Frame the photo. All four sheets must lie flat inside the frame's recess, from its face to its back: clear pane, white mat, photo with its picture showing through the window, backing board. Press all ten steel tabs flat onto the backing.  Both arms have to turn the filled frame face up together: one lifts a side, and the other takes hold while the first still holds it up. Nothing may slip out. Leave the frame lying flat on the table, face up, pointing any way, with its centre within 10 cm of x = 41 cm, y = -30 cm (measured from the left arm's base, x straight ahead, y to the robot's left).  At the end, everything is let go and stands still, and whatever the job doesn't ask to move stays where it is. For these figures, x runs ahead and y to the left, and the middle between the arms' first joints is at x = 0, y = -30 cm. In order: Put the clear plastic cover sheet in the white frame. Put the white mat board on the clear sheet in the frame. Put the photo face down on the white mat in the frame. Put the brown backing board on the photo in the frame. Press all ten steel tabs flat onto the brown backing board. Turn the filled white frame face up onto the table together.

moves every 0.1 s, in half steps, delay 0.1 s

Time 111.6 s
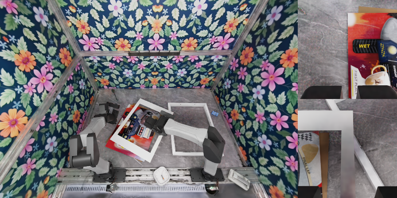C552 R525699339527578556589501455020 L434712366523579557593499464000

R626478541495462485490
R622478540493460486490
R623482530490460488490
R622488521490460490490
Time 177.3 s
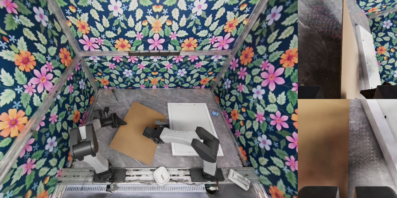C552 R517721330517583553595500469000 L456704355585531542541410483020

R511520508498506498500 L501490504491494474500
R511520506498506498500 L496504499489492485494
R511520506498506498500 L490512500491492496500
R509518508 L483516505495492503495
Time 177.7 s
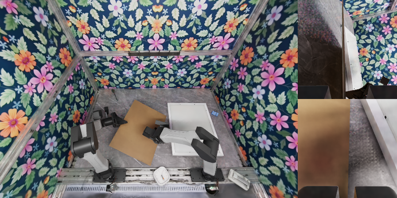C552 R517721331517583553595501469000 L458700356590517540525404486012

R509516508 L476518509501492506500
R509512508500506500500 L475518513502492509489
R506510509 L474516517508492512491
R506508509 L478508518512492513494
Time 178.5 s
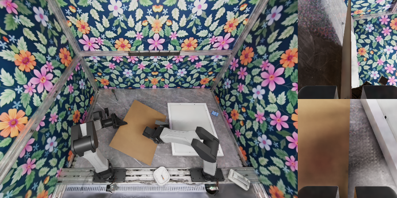C552 R517721331517583554595501469000 L457702354590517540523403491005

R507508508 L483502515509494508495
R509508506 L486500509505496505496
R509508504 L490500508505498505496
R509506504 L492498507
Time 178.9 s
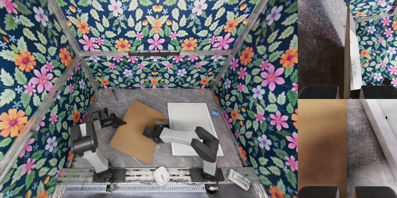C552 R516721331517582554595502468000 L456703356589519542525404489003

R512506502 L494496507
R512506502 L496494507
R512506502 L497494505
R512506502 L499496504
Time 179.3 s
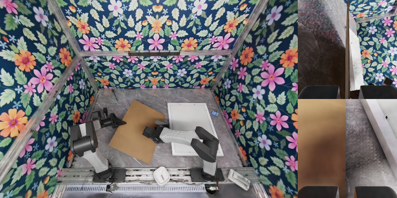C552 R516721331516582554594503467000 L455703356588520543527404488002

R512504502
R512504502 L512502492
R512504502 L512502490
R512504502 L512502490
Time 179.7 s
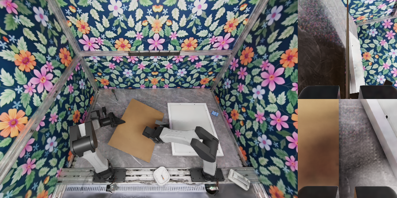C552 R516721331516582554594503467000 L453702358587520545528405487002

R512504502 L510502492
R524480501 L510502492
R536456501 L508502491
R544430523499500504500 L508502491
R548404545502498511500 L506502493
R558392575501494515500 L502478498
R576396585498488510500 L499452506500500498498
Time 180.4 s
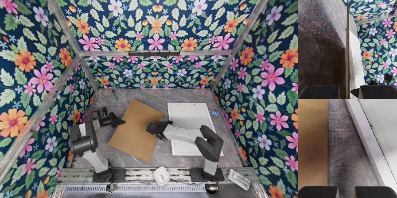C552 R524717334519585549593500464000 L454702357588520544528405488002

R592408587493484505500 L504410511
R597412583493478505500 L509374516512500502497
R596408579496474507500 L539374516510496502498
R594400579502472511500 L569396514506492501498
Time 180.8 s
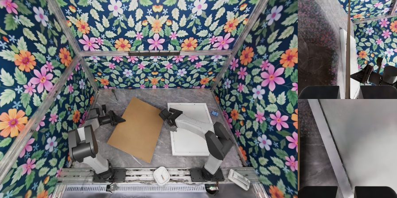C552 R542712346519590539593496464000 L456691356588520543528405487002

R599398572506470509500 L599442506491486496498
R604400569509470508500 L614484493471480490498
R612402560511468506500 L617508498464472488497
R617402555515468505500 L613510509467466491497
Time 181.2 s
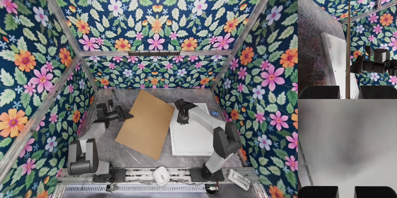C552 R561707356513594533595497470000 L474680355589516543528407476002

R621400548518468504500 L610502521475462495497
R624398542520468502500 L606498528482460496497
R626398534524466501500 L605496534488460498497
R629400529527466497500 L605496536490458498497
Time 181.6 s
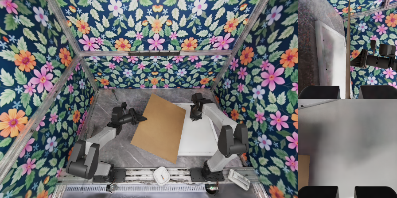C552 R583702360507595531597500477000 L497681352587519545528405487002

R631402519528466494500 L604500540492458498497
R632402513530468492500 L606500549494458499498
R634408503529468490500 L609486555498456498498
R637412500530468486500 L612468560503456495498
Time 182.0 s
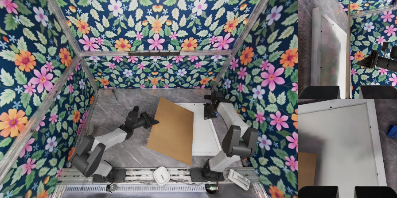C552 R605698360501594535599504486000 L517686348583526550532405495002

R602434503523472486500 L614458560506456493498
R565454510515474489500 L616460559506458491498
R530460514512480490500 L611482556506462491498
R516460520512486492500 L607506553506466493498
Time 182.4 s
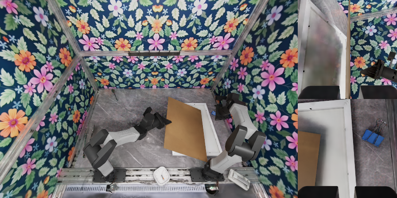C552 R620696358498592538600504494000 L538686349578527557534406498002

R513456517512492490500 L577512551506472493498
R515454515512496490500 L553502548506474493497
R517452516513496488500 L527478548508478489498
R517452516513498488500 L513470546508480489498
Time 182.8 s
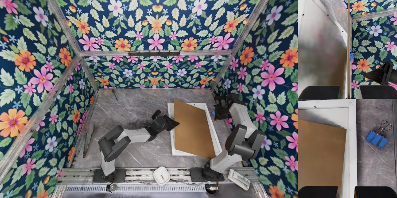C552 R620696358496592538600505498000 L550693350574529561535406501001

R516458513512498490500 L506470540508482491498
R511468504508500493500 L506468538508484491498
R508476500505500495500 L506468538506484491498
R506480499505502495500 L507468536506486491498
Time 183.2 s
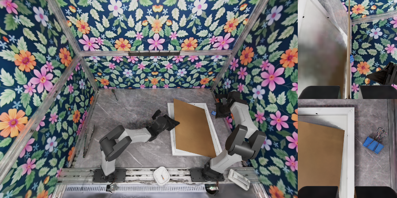C552 R621693360497591541600503500000 L551693351573528563535406501001

R504486499505502495500 L506470530506488491498
R504494499 L502478521506492493498
L500490512503494496498
R502506500 L499500506
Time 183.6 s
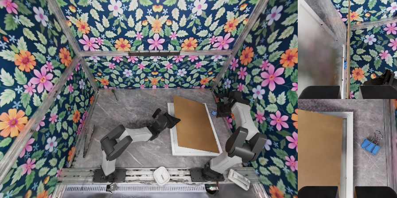C552 R621690360499590544600501500000 L552689354571523567531405499001

R502508500 L499504504
R500508500
R498508498
R497508495
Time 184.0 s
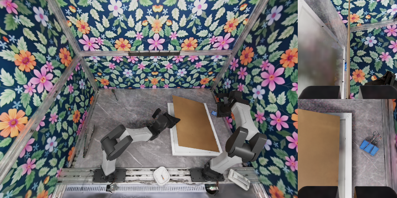C552 R622690360500590544600500500000 L551690355570523568532405500001

R496508497
R497508495
R497508495
R497508495 L497508495
R497508495 L491516494
R498504498 L487528493498498502498
L482550490495498505498
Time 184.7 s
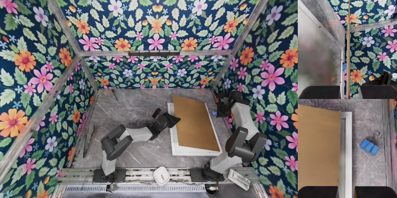C552 R621690360500590544600500500000 L552688355570521568530404498001

L480564488494498507498
L482572488494500509498
L482564488492500511498
L484550490494500509498
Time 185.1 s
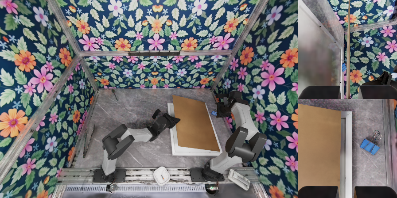C552 R621691360500590544600500500000 L552691355570520568529404498001

L484538489494500507498
L486536489494500507498
L486536489494500507498
L486536491494500507498
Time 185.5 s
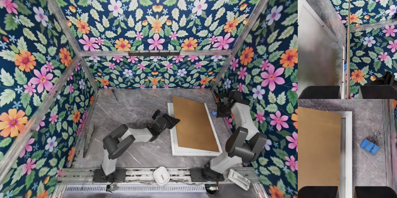C552 R621691360500590544600500500000 L551692355570521568529404499001

L488530491497500505498
L493518494
L496508497
hold
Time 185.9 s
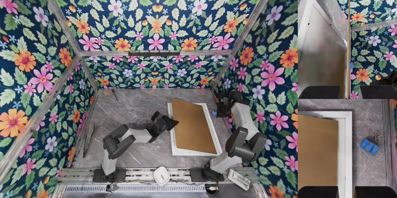C552 R621691360500590544600500500000 L550696354569524568532405501001

hold
hold
hold
L502508500500498500498
L504516499
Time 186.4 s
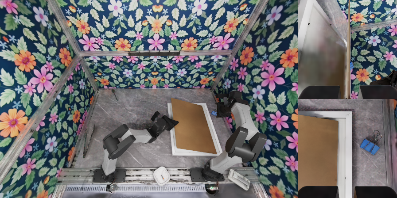C552 R621691360500590544600500500000 L550696354570523568531405500001

L504524503500496500498
L501528504
L503522505500494500498
L503516507500494502498
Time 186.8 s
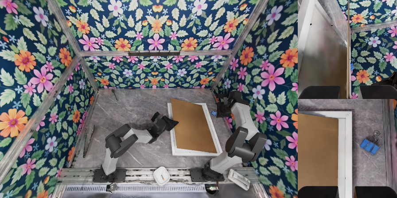C552 R621691360500590544600500500000 L550699355569522569530405500001

L507512506
L511508504
L518510502500498502498
L524508501500500500498
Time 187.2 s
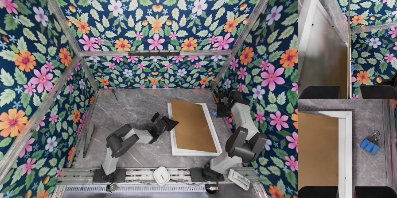C552 R621691360500590544600500500000 L550700355568522570530405500001

L529506500500502498498
L531504498
L527504497
L521504496500502498498
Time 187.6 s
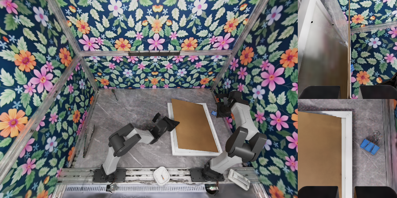C552 R621691360500590544600500500000 L552701355568521570529404500001

L515508497
L513512499501502496498
L511512498
L509510498
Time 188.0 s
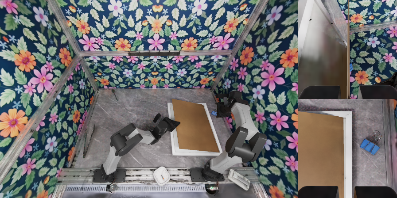C552 R621691360500590544600500500000 L554702355569518570527404499001

L507504497
L507504497
L507504497
L507504497
L507504497
L505502497
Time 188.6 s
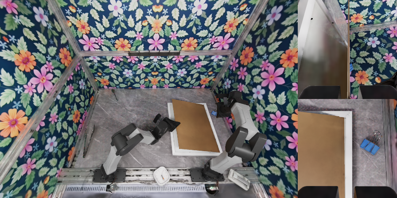C552 R621691360500590544600501500000 L554703355569518570526404499001

L504498499
L504498499
L504498501
hold
hold
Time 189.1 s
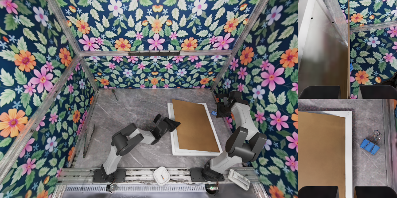C552 R621691360500590543600501500000 L554702355569518570526404499001

hold
hold
hold
hold
L500500498500504500498
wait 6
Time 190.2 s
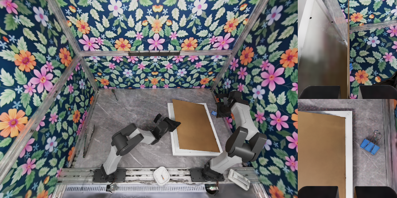C552 R621691360500590543600501500000 L555702355570518569526404499001

hold
hold
hold
hold
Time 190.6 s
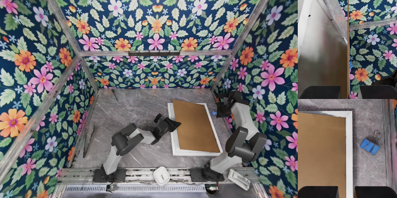C552 R621691360500590543600501500000 L555702354571518568526404499001

hold
L498506500501500516514
L498510500502502531510
L496502501504500540522
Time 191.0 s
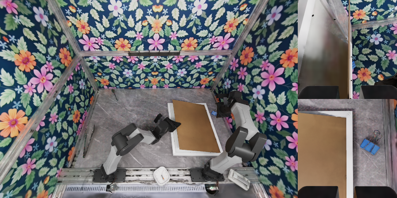C552 R621691360500590543600501500000 L555706354570525567533405502010

L499472506513500537509
L504450509517500536520
L508440510519498535511
L508444510521498537518
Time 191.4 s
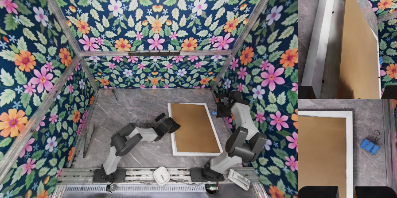C552 R621691360500590543600501500000 L554713353562547563557418504037

L504460511520496541510
L502470511520496541512
L501480513518496542500
L495498513517496546500
